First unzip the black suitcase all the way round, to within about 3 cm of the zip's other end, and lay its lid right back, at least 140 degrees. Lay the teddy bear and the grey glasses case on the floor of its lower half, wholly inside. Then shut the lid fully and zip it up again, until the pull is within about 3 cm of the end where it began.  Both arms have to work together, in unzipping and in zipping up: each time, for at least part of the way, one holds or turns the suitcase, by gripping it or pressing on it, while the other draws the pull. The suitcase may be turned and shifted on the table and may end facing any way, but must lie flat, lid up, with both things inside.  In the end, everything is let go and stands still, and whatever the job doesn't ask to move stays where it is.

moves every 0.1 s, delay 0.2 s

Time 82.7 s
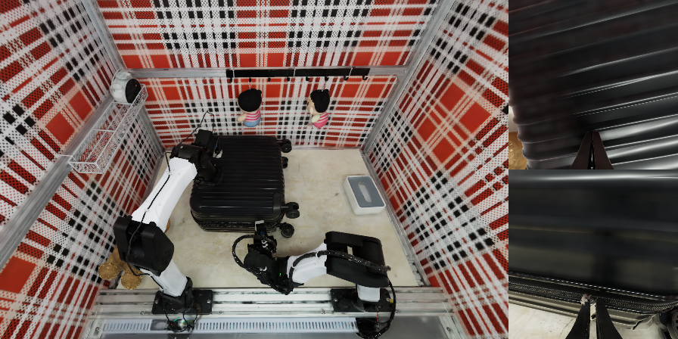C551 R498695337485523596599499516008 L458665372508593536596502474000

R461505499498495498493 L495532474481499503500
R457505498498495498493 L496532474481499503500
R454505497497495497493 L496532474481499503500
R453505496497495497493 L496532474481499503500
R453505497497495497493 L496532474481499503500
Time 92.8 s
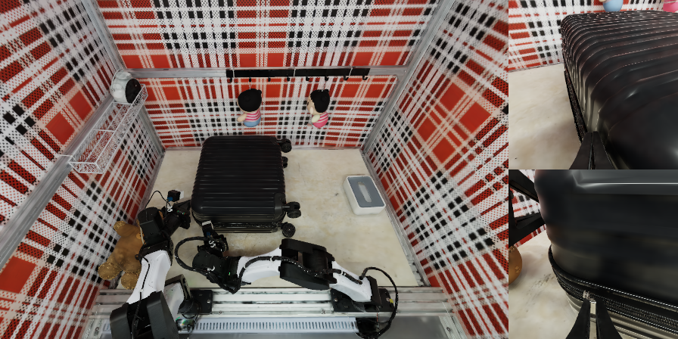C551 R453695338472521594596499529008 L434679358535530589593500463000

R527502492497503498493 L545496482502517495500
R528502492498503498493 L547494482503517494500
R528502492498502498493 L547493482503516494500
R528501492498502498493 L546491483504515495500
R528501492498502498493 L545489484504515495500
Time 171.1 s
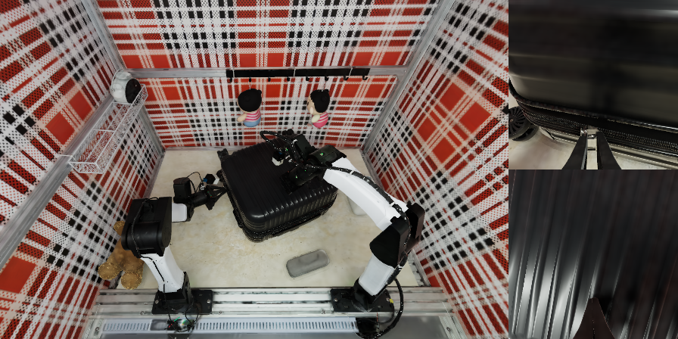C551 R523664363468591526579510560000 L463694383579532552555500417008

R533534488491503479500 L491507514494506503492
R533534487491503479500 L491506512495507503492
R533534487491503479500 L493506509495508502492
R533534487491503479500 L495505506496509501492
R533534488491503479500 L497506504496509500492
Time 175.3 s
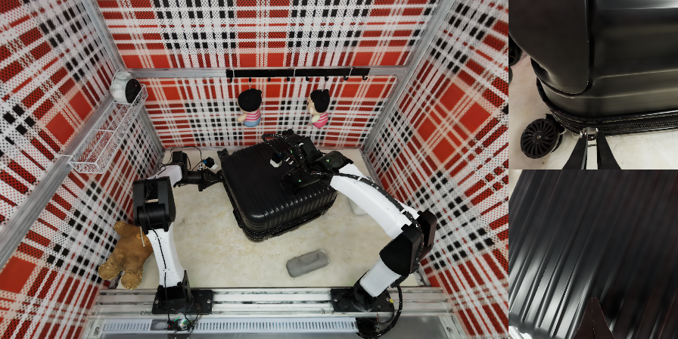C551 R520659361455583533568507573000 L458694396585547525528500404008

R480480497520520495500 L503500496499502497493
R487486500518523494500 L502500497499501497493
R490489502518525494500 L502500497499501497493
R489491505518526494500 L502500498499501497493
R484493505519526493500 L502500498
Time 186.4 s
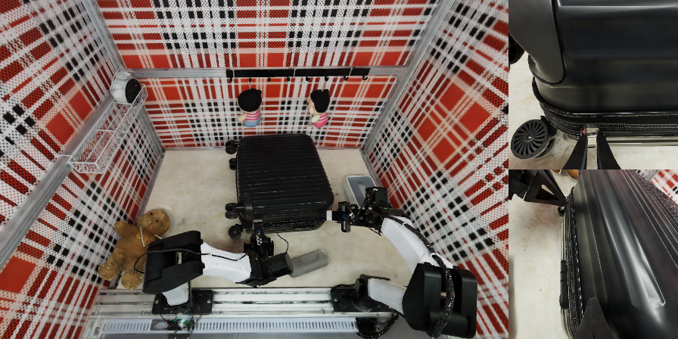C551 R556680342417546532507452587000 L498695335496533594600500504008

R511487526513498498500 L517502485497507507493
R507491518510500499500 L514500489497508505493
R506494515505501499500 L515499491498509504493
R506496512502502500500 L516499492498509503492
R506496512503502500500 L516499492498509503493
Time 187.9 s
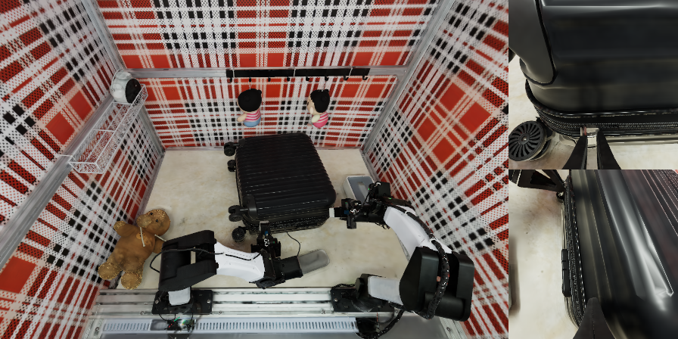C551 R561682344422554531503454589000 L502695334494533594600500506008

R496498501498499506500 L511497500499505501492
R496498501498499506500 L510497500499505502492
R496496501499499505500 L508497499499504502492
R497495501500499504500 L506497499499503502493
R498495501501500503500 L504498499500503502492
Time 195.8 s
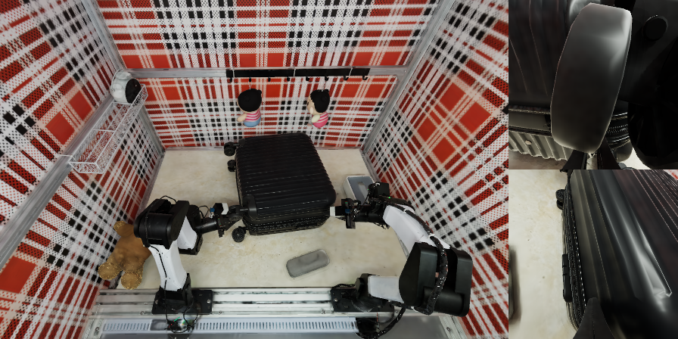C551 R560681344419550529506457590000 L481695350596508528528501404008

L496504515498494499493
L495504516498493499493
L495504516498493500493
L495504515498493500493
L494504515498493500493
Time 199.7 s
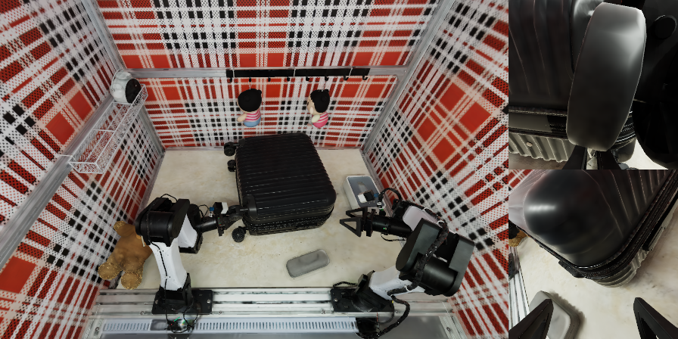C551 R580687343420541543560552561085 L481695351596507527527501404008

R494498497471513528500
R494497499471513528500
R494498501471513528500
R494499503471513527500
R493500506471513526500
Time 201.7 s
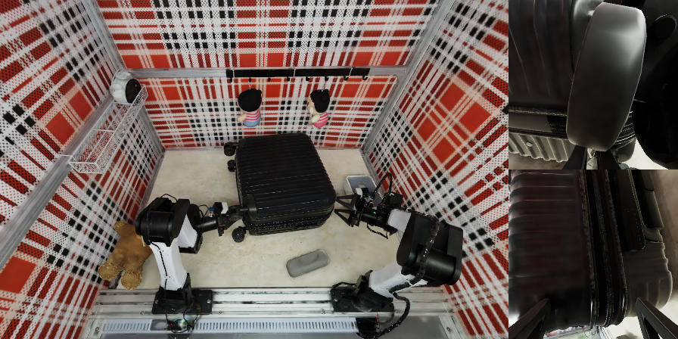C551 R575689356418523552522597492085 L481695351596507527527501404008

R474465483496492512500 L502500501
R473461484496492511500 L502500501
R474467485497492510500 L502500501
R475470487498492510500 L502500501
R476476488498492510500 L502500501
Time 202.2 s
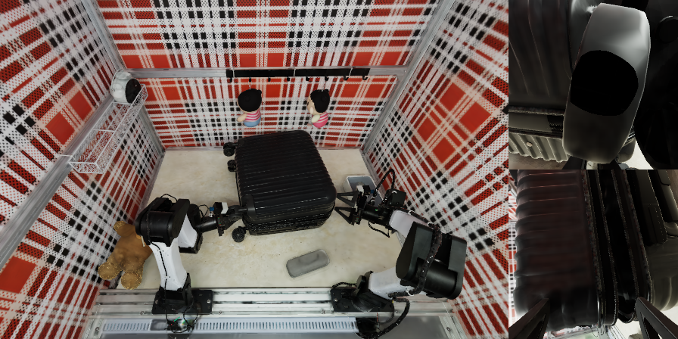C551 R573680355417522552521598492085 L481695351596507527527501404008

R476477489499492510500 L502500501
R477477490501492509500 L502500501
R479483490500492508500 L502500501
R481489490500492508500 L502500501
R482492490500493508500 L502500501
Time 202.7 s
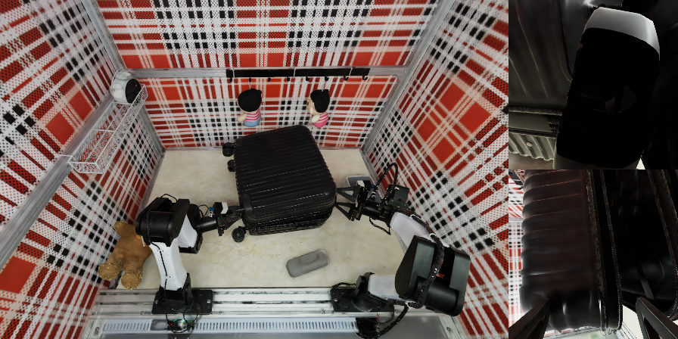C551 R571672355416518551517598494085 L481695351596507527527501404008

R481491490501493507500 L502500501
R481491490501493506500 L502500501
R481490490502493506500 L502500501
R482494490501493506500 L502500501
R484499489499493505500 L502500501
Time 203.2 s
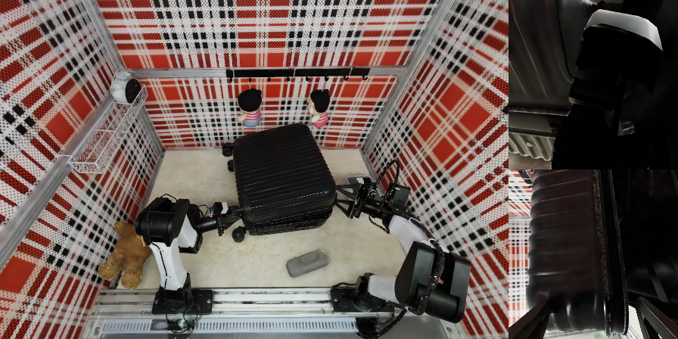C551 R569668356415513551514599497085 L481695351596507527527501404008

R485500489499493504500 L502500501
R486501489499493504500 L502500501
R486502489499493504500 L502500501
R486503489498493503500 L502500501
R486504488498493503500 L502500501
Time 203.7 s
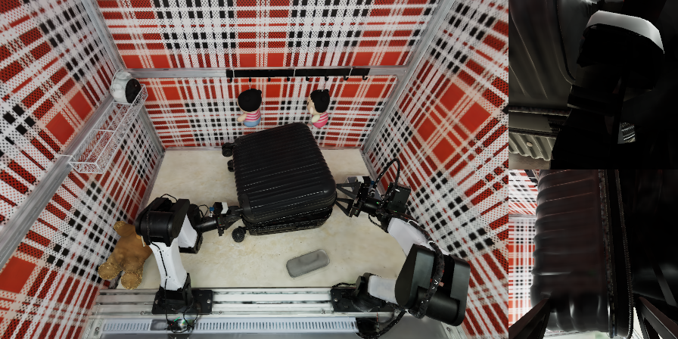C551 R569667356415511551512599498085 L481695351596507527527501404008

R486504488497493503500 L502500501
R486504488497494503500 L502500501
R483500488499494505500 L502500501
R481495488500494506500 L502500501
R479493488501494507500 L502500501
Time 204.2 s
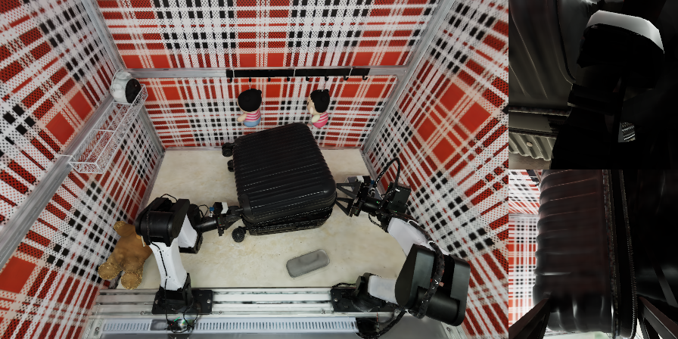C551 R569667356415511551512599499085 L481695351596507527527501404008

R477490488502494507500 L502500501
R475494486501493506495 L502500501500500500525
R475499485499492506495 L502500501500500500525
R474490492496495505494 L491503494498501500519
R474481500492498505500 L478507489496502501500
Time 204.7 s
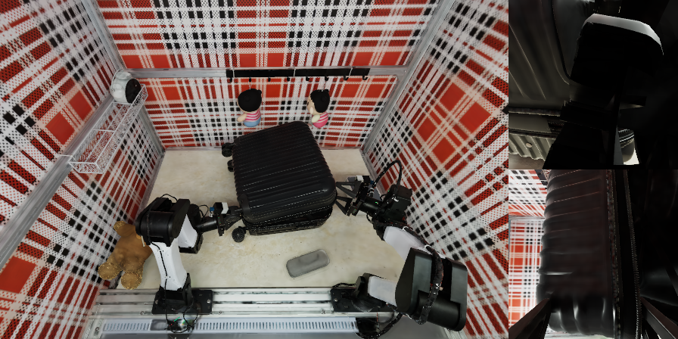C551 R567663356416504554506600502081 L482694350596507526526502404032

R476484500492498504500 L479507488495502500500
R478480505491499502495 L473507487493498501500
R482482509489501501500 L471507487492494502500
R486490509489502501500 L475505489492494502500
R484490506488503499493 L472506491491490504505
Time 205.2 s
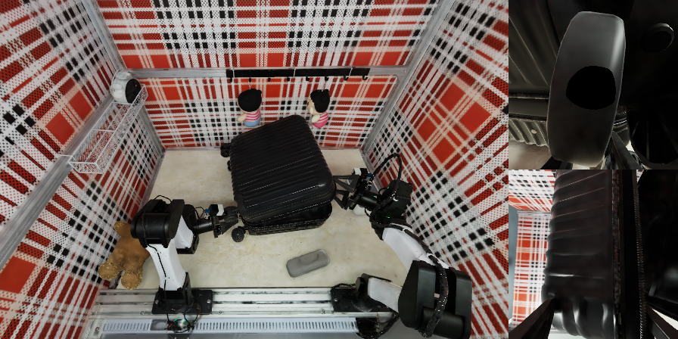C551 R560651356413502550504600504076 L474696349595510529529502404032

R482491502486503496493 L471509490489486505505
R477484501486502494488 L465509489488481506507
R475483500486502493491 L464510490488479506505
R481493500487503494494 L472513492487483505500
R482496500487503493491 L473514492486483504500
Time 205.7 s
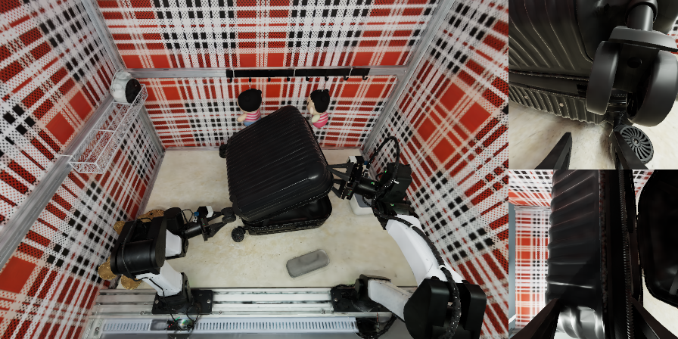C551 R551637357412507546508600501064 L463694348587517546546504411040

R479493500488503493492 L473513491486482503500
R480494500488502494493 L474512491487483502500
R478495500488502493490 L474511491487482501508
R476494500488502493492 L473512491487480500508
R477496500488502493493 L476511491488482500500
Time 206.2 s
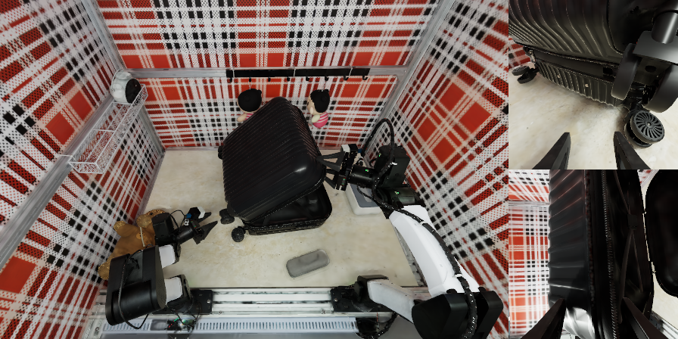C551 R543627356412514546515599498056 L454693348576525561562504421042

R477498500488502493493 L476509491488481499500
R474498500488502492495 L474510491486479498500
R476499500489502493495 L476510491487480497500
R475499500488502493500 L475511491487479496508
R473499499489502493500 L474513490486477495508
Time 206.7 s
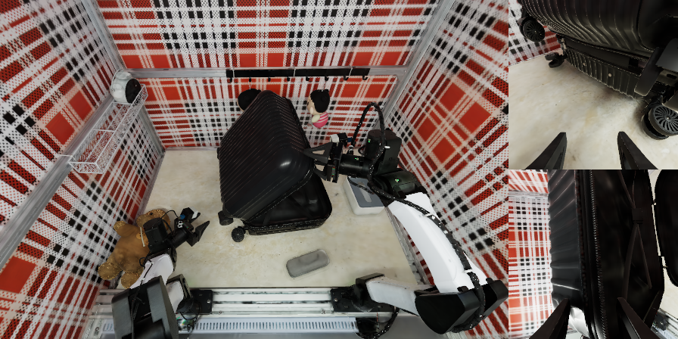C551 R530616355412522542522597496046 L443691347557531576578507438048

R476500499490501494500 L477512491487480494500
R475501499491501493500 L475509491488477494500
R474501497492500493500 L472510490487474494500
R468499496492499493500 L468506490488471494507
R467500495493498493500 L465503490489469495507
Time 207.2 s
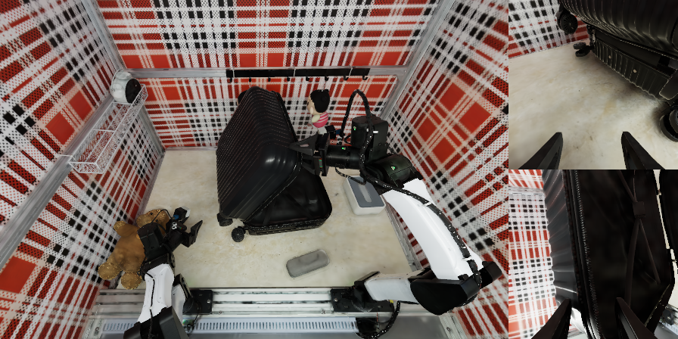C551 R520610354413530540528595490045 L435691346538537585590505457056

R466498494494497494500 L463503491489468494508
R464495494495496495500 L463499491491468494505
R474499495496497496500 L471498493493475495500
R485506497496499497500 L471495493495475495500
R496514498495501496500 L469494492495473495500
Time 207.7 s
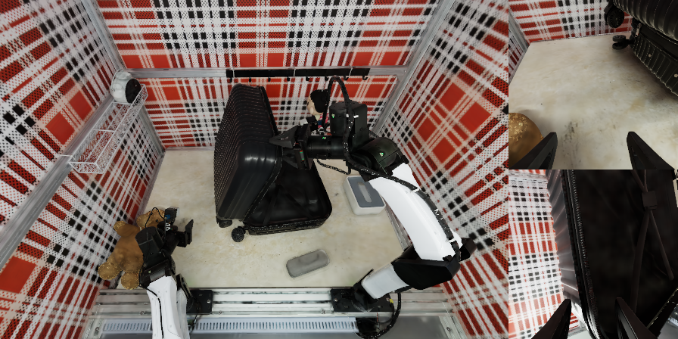C551 R506602352412533534532594492045 L425688344509541591599504488067

R497518500494501495500 L467489491497471496507
R497518499494500496500 L465486491498469497507
R497517499495500496500 L464487490498468496506
R497517500495500496500 L463488490498467496500
R497516501496500497500 L462488489499467496500
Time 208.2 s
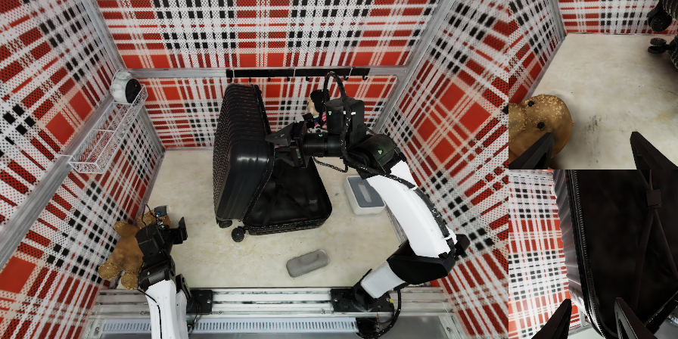C551 R506602352412533535532594491045 L416685342485545588599504516074

R498513502497500497500 L462490488499467496500
R498508502 L462492488499467496500
R499502501 L462492488500468496500
R499502501 L462493488500468496500
R499502501 L462493488501468496500
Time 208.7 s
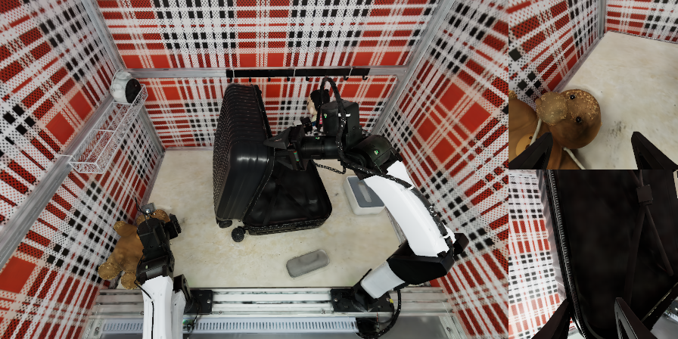C551 R505605351413537533534593488045 L405682341458548577589503546075

R499502501 L463493488502468496500
R499502501 L463494489503468496500
R500502501 L463495489504468497500
R501502501 L463495489504468497500
R501502501 L464495489505470498500
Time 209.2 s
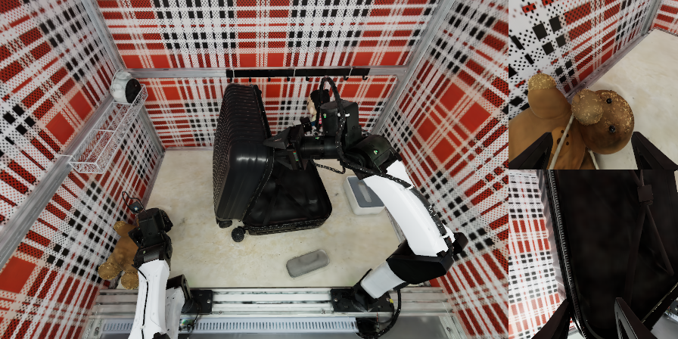C551 R505605351413536533534593488045 L395683339439555557570503571075

R501503501 L466494488505472498500
R501502501 L471493488506475499500
R501502501 L478493490506481500500
R501502501 L482495491505484500500
R501502501 L483496492503486500500
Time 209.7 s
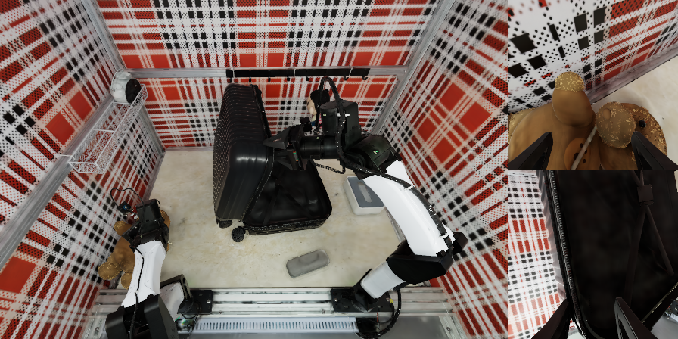C551 R505605351413537533535593488045 L386686338429558540550502587075

R501502501 L482496493502486500500
R501502501 L482496494502487500500
R500502501 L483496493502487500500
R500502500 L484497492502487500500
R500502500 L487496492502489500500
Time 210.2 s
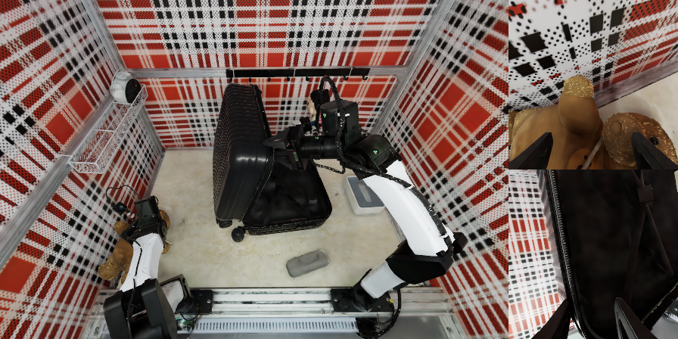C551 R505605351413537533535593489045 L382687338426559532542503591075

R500502500 L489495492503491501500
R500502500 L491495491502492501500
R500502500 L492495491502493501500
R500502501 L492495492502493501500
R501502501 L492495492502493501500
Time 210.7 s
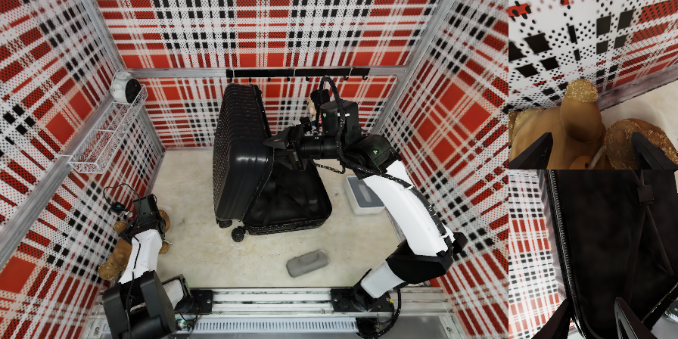C551 R505605351413537533535593489045 L381687338425560530539503592075

R500502501 L494496493502494501500
R500502500 L496498495501496500500
L499500496
L500500498
hold
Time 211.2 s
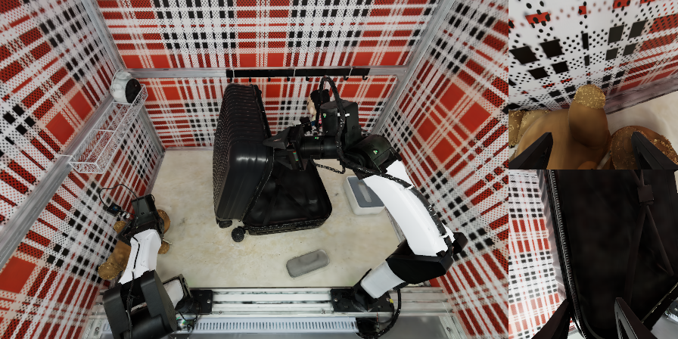C551 R505605351413537533535593489045 L379686336423558527533501594075

hold
hold
hold
hold
hold
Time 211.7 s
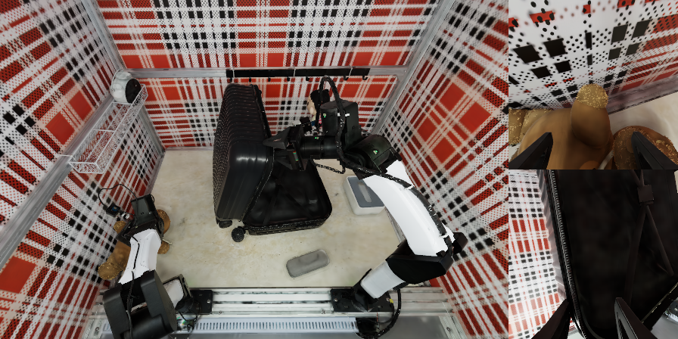C551 R505605351413537533535593489045 L379686336423559526533501594075

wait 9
R512496493502497500500 L494503503
R524491485504494501500 L488507506
R529487479506491501500 L484509507
R527483477509490502500 L486511509
R519479475513488505500 L488508509501503501500
R514474475517487508500 L490507509501503501500
R513470475520486509500 L490509508501503500500
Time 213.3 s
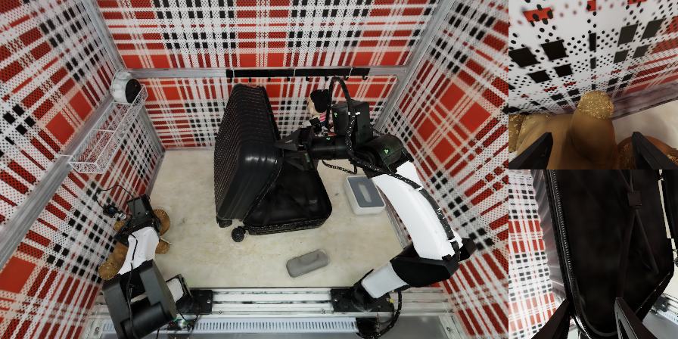C551 R514608351414540532539592490045 L375688337423559525531501595075

R509468477522485510500 L491511507
R508466480524486511500 L491512506
R507464481526486512500 L491512506
R507463481528487512500 L491511506
R507467482532485513500 L488513506
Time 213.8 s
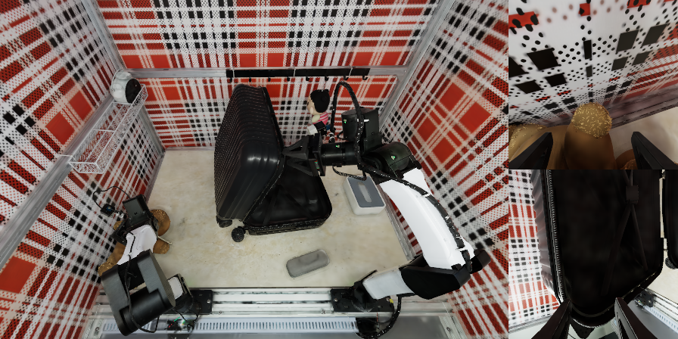C551 R518611348411536527538592502045 L371690339423558526532500595075

R507469482537484514500 L486515507
R504473482542483515500 L489512506
R501473483545482515500 L495510504
R496475484548482515500 L499509501498503499500
R493477485549483515500 L500509500498502499500
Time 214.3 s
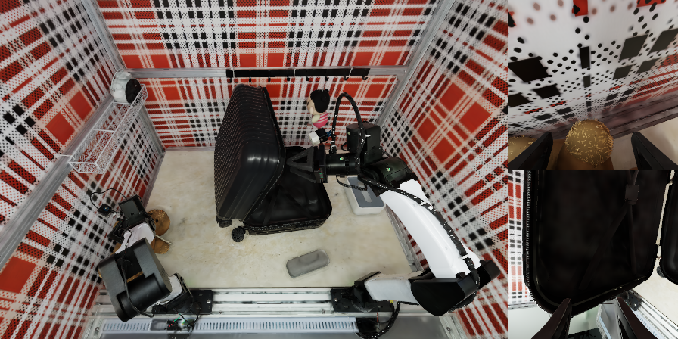C551 R521620347407529522534591523045 L367692341422557527532499595075

R490481485549483515500 L500509500498502499460
R488481484550484516500 L500509500498502499460
R487479483550484517500 L501509498497501499460
R487478481550484517500 L502508498498501499460
R487474479551484518500 L502508498498501498460
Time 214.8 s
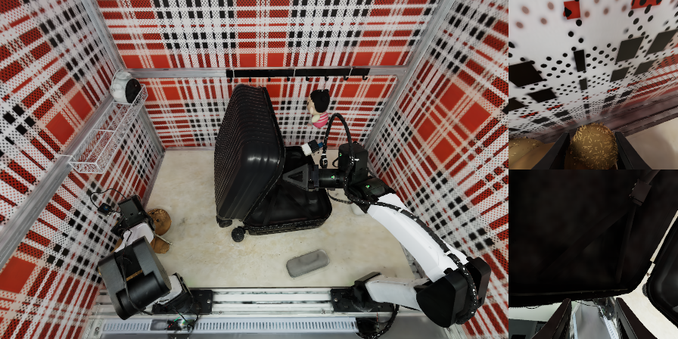C551 R518636348403518517524582553045 L366692341423557528533499594041

R487475480550484518500 L502508498498500498460
R488480481549485518500 L503508498498500498460
R488483480548486518500 L503507498
R489483479547487518500 L503507497
R490482478547488519500 L503507497
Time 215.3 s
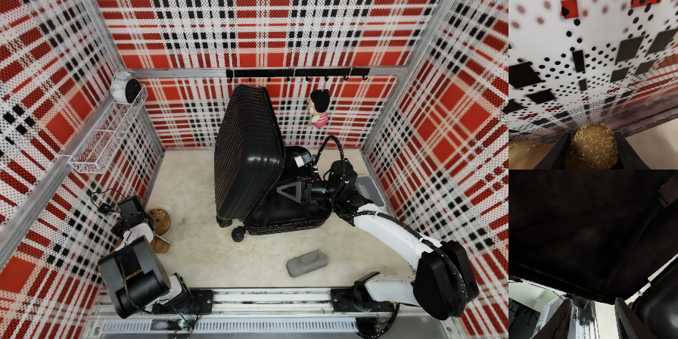C551 R513646347400504508509560580045 L366692341422557528534500594040

R490485480546489519500 L503507497
R490490481544490519500 L503507497
R486491482539492517500 L503507497
R484490483535493515500 L503507497
R479478483531495513500 L503507497
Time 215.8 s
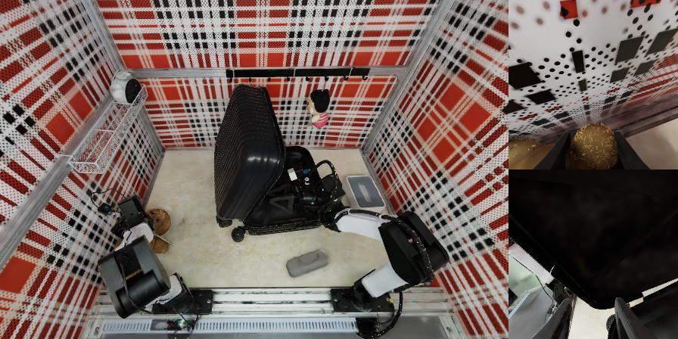C551 R507658346400493500497535594045 L366692341422557528534500594040

R475471486526497512500 L503507497
R473461487524498512500 L503507497
R474456490522499512500 L503507497
R478458491520500511500 L503506497
R483462491516499510500 L503507497
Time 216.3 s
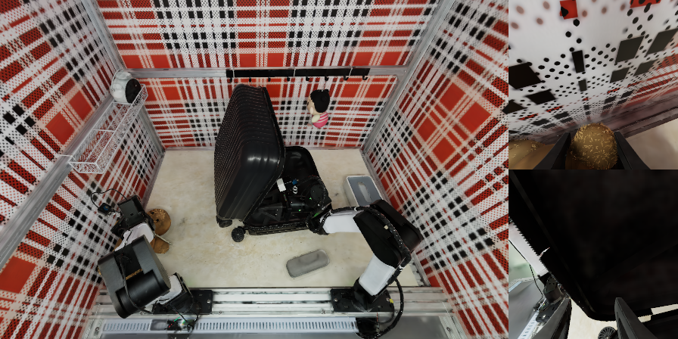C551 R496659342401488493491519598045 L366692341422556528534500594040

R487465491514498509500 L503507497
R489466492513498509500 L503507497
R491466492513497509500 L503506497
R492467491512497509500 L503507497
R493467490512497509500 L503507497
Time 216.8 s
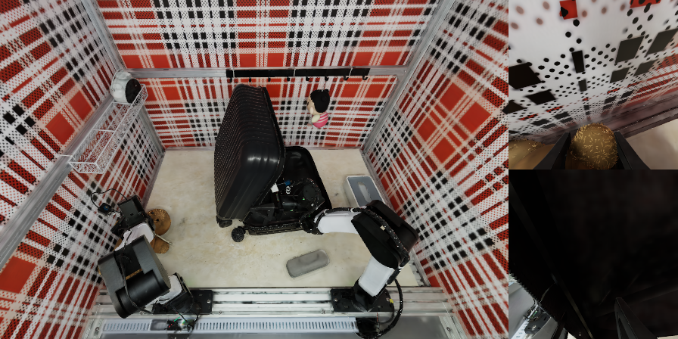C551 R491656341401486493491512599045 L366692341422556528534500594040

R493467489512496509500 L503506497
R493466490512496509500 L504506497
R496467492511497508500 L503506497
R498469491511497508500 L504507497
R499470491510497508500 L504507497
